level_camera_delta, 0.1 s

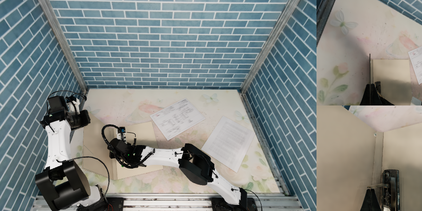R -218 829 396, -56 61 57, 83 46 32, 0. L -337 692 472, 15 78 61, 91 -35 21, 3. Camera 896, 1 78 63, 100 -1 0

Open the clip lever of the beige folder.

R499507516498497497500 L498500501500498500497
